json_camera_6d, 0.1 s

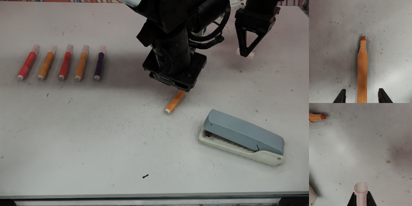R 200 -116 571, -9 78 62, 54 -48 69, 14. L 50 -40 545, 18 39 90, 86 38 -33, 37. Camera 411, 3 -70 -71
{"right": {"position": [0.200, -0.116, 0.571], "rotation": [-0.834, -0.395, 0.385, 0.545, -0.479, 0.688], "gripper": 0.014}, "left": {"position": [0.050, -0.040, 0.545], "rotation": [0.470, -0.840, 0.271, 0.865, 0.376, -0.332], "gripper": 0.037}}

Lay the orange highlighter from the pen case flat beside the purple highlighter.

{"right": {"position": [0.200, -0.116, 0.571], "rotation": [-0.834, -0.395, 0.385, 0.545, -0.479, 0.688], "gripper": 0.000}, "left": {"position": [0.056, -0.034, 0.551], "rotation": [0.477, -0.829, 0.291, 0.860, 0.373, -0.347], "gripper": 0.037}}
